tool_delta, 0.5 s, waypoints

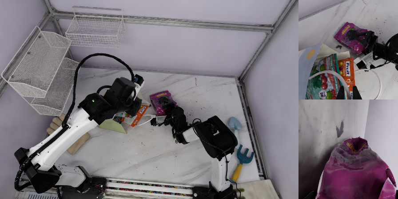R 100 891 525, -37 35 86, -14 -94 32, 92. L -43 638 407, 39 73 57, 83 0 -56, 7. Camera 942, 1 84 55, 100 -2 0

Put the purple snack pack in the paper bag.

R497498505504501500490 L499500500500500499496
